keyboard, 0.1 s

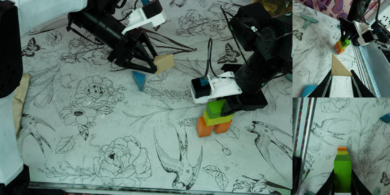R 171 573 333, -32 95 -6, -22 -1 98, 29. L 15 516 410, 79 47 -39, -18 -44 -88, 42. Camera 689, 0 85 53, 100 0 0

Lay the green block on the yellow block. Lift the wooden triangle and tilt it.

R> d1 w1 x11 L> x12
